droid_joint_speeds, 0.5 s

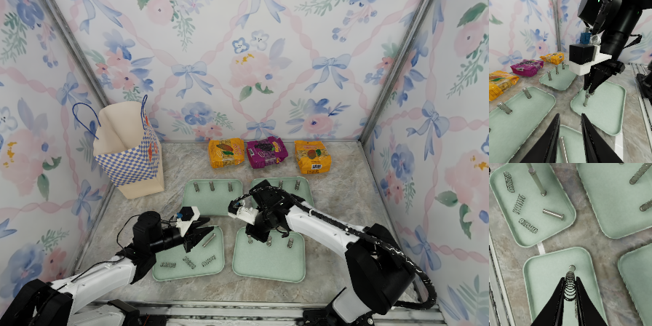R joints 36 89 59 -36 -16 -28, 259 -57 99, 15 47 -87, 93 -38 -4, 17. L joints -24 70 20 31 37 11, 258 74 153, 43 -87 -25, -89 -45 1, 30. Camera -103 -56 878, 64 1 -76, -3 -100 -3

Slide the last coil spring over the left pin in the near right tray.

[0.00, 0.03, -0.09, 0.13, 0.00, 0.01, 1.00, 0.00, 0.00, 0.00, 0.00, 0.00, 0.00, 0.66]
